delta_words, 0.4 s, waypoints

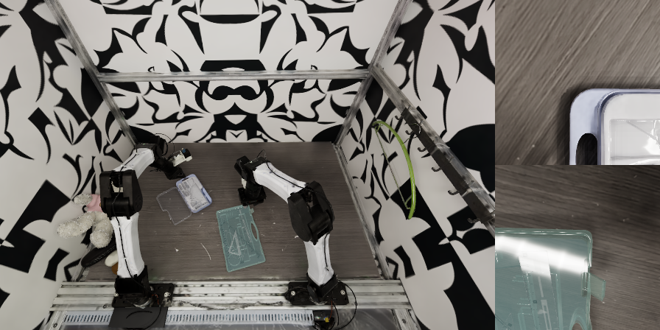R 8 807 433, -9 99 -4, 96 10 26, 34. L -318 838 613, 41 89 21, 57 -7 -82, 21. Camera 889, 0 78 62, 100 0 0

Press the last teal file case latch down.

R left 1 down 16 tipaway 0 close 7 L right 0 close 1
